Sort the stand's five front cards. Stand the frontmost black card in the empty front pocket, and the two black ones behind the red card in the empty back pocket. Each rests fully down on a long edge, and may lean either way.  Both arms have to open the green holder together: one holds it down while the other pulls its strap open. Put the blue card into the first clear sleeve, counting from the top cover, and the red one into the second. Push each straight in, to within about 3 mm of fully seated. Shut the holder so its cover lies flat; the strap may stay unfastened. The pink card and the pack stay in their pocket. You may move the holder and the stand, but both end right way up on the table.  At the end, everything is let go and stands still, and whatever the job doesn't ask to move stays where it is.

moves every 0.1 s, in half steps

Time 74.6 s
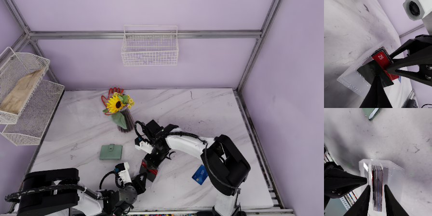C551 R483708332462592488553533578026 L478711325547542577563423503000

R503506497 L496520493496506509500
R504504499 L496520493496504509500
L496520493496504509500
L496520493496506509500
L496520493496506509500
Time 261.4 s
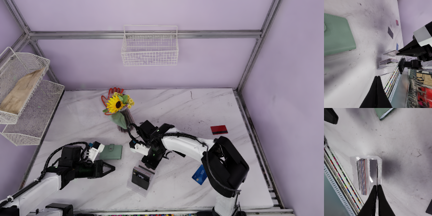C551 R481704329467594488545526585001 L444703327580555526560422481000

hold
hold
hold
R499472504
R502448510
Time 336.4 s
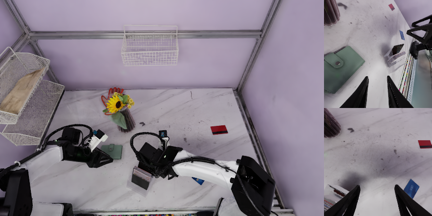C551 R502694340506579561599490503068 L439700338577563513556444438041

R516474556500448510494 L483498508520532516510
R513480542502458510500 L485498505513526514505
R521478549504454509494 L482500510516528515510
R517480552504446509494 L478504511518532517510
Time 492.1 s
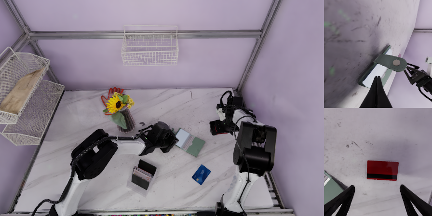C551 R574713381493594532599502515091 L517717370565564541550424541000

R520524516502516498500 L484524493494496510500
R515522513500512498500 L484524493494496510500
R511520512500508498500 L484524493494496510500
R510520510500506498500 L484524493494496510500
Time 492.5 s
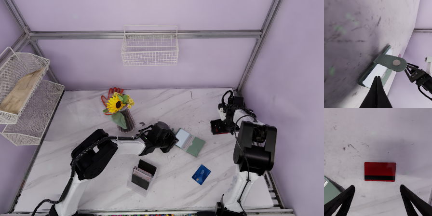C551 R575713382494594533599502512091 L517717370565564541550424541000

R510520508499506496500 L484524493494496510500
R508520509499506496500 L484524493494496510500
R508518507 L484524493494496510500
R505510505 L484524493494496510500
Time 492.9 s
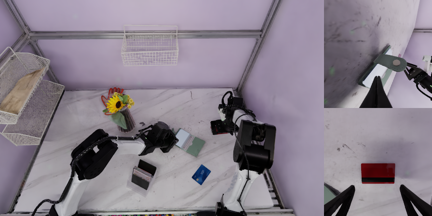C551 R576715383496594533600501510091 L517717370565564541550424541000

R501502504 L484524493494496510500
L484524493494496510500
L484524493494496510500
L484524493494496510500
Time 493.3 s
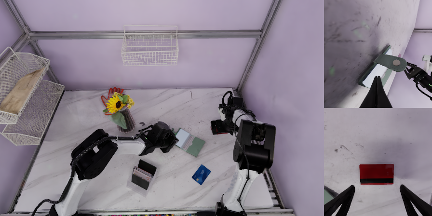C551 R577715383497594533600501509091 L517717370565564541550424541000

L484524493494496510500
L484524493494496510500
R498508498 L484524493494496510500
R498516500 L484524493494496510500
R498524500 L484524493494496510500
R497530497 L484524493494496510500
R497530495 L484524493494496510500
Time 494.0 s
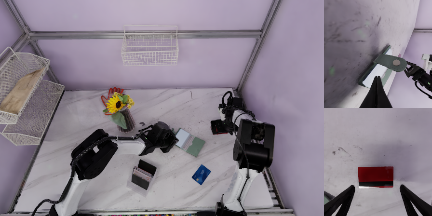C551 R577717385497594534600500509091 L517717370565564541550424541000

R496530491 L484524493494496510500
R495534487 L484524493494496510500
R495534485 L484524493494496510500
R495532485495500503500 L484524493494496510500
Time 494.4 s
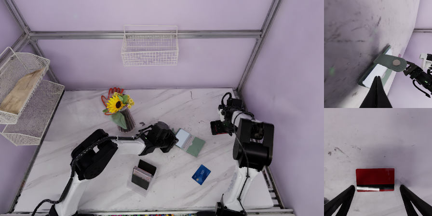C551 R577719385497594535600500509091 L517717370565564541550423541000

R495524485 L484524493494496510500
R495520485 L484524493494496510500
R493518485 L484524493494496510500
R493518485 L484524493494496510500
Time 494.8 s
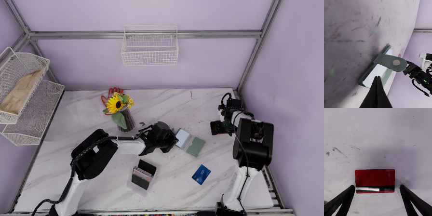C551 R577720385497594535600500509091 L517717370565564541550423541000

R492518483495500503500 L484524493494496510500
R493514485 L484524493494496510500
R494510491 L484524493494496510500
R497506495 L484524493494496510500
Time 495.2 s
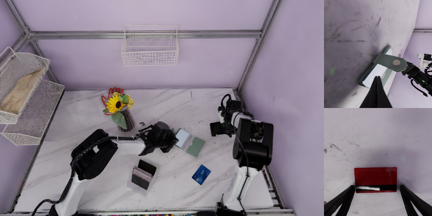C551 R577721384497594534600501508091 L517717370565564541550423541000

R497506495 L484524493494496510500
R497506495 L484524493494496510500
R497506495 L484524493494496510500
R499506494 L484524493494496510500
R499504494 L484524493494496510500
R499504494 L484524493494496510500
R499504494 L484524493494496510500
R499504494 L484524493494496510500
R499504494 L484524493494496510500
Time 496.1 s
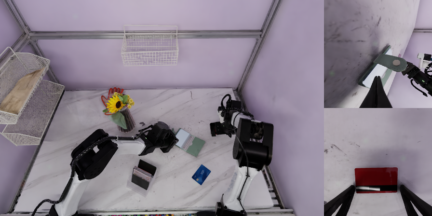C551 R577721384496594534600501508091 L517717370565564541550423541000

R499504494498498500487 L484524493494496510500
R499504494498498500487 L484524493494496510500
R499504494498500498492 L484524493494496510500
R499504494498500498494 L484524493494496510500
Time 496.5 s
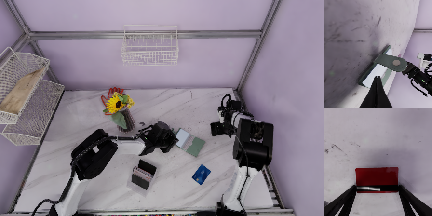C551 R577721384496594534600501508084 L517717370565564541550423541000

R501504494498500498494 L484524493494496510500
R501504494498500498494 L484524493494496510500
R501504494498500498504 L484524493494496510500
R501504494 L484524493494496510500
R501504494 L484524493494496510500
R499504494 L484524493494496510500
R501504494 L484524493494496510500
R501504494 L484524493494496510500
R501504494 L484524493494496510500
R501504494 L484524493494496510500
R501504494 L484524493494496510500
R501504494 L484524493494496510500
R499504494 L484524493494496510500
R501504494 L484524493494496510500
R501504494 L484524493494496510500
R499482494 L484524493494496510500
R498462492 L484524493494496510500
R485448489498490498500 L484524493494496510500
R474436483498480498500 L484524493494496510500
R457432479502466500500 L484524493494496510500
R445426483508456498500 L484524493494496510500
